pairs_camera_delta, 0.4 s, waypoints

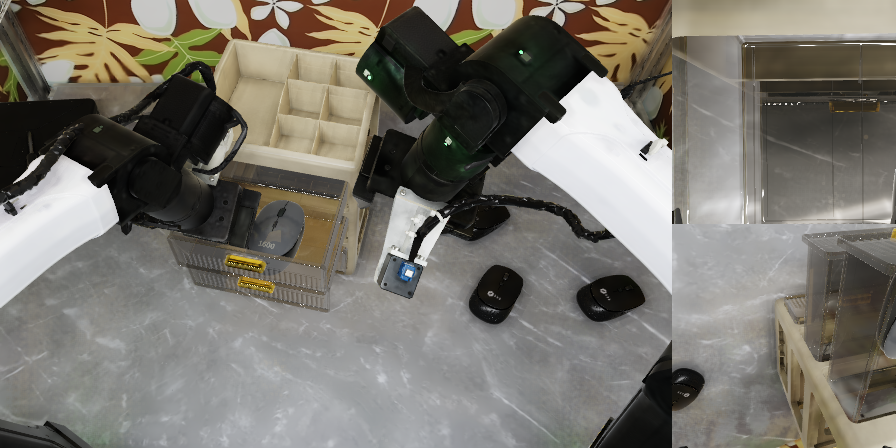R 68 -14 616, -21 34 92, -93 -35 -8, 74. L -152 -8 719, 8 16 98, 97 20 -11, 89. Camera 779, 0 -57 -82

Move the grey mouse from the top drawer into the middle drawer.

R: position x=+1 y=-1 z=-1 rotation rx=+0.4 ry=-0.6 rz=+0.0 grip=+1 | L: position x=-6 y=-22 z=-17 rotation rx=-0.2 ry=-0.5 rz=+0.2 grip=+1
